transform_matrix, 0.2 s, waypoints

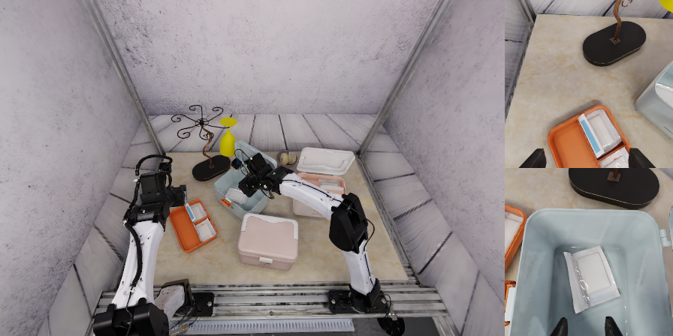R 408 102 171, 44 49 -75, 77 -64 3, 30. L 329 349 245, 75 5 -65, 7 -100 0, 60. Camera -121 75 900, 65 -2 -76, -2 -100 1
right matrix: 0.470 0.766 0.438 0.408 0.591 -0.642 0.489 0.102 0.656 0.029 -0.754 0.171; gripper: 0.030
left matrix: 0.653 0.069 0.754 0.329 0.047 -0.998 0.050 0.349 0.756 0.003 -0.655 0.245; gripper: 0.060

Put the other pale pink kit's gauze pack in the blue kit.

right matrix: 0.426 0.772 0.471 0.377 0.637 -0.626 0.450 0.054 0.642 0.108 -0.759 0.225; gripper: 0.036
left matrix: 0.653 0.071 0.754 0.329 0.047 -0.998 0.052 0.349 0.756 0.002 -0.655 0.245
